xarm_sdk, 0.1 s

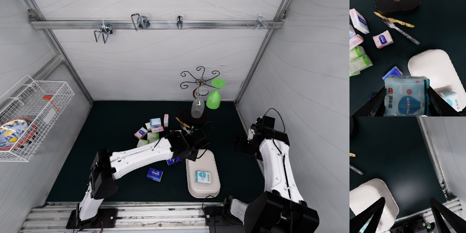R 243 -410 167, 26 -11 -96, -41 -91 -1, 89. L 263 -128 149, 44 -16 -88, -38 -92 -2, 62. Camera -55 -60 793, 64 -1 -77, -2 -100 0
right.set_servo_cartesian([243.1, -410.4, 166.5, -179.6, -16.7, -24.2])
right.set_gripper_position(850)
left.set_servo_cartesian([262.9, -127.7, 148.9, -178.8, -28.0, -23.0])
left.set_gripper_position(590)

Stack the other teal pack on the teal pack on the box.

right.set_servo_cartesian([243.1, -410.4, 166.5, -179.6, -16.6, -24.2])
left.set_servo_cartesian([232.7, -147.6, 155.6, -178.9, -28.1, -24.6])
left.set_gripper_position(532)
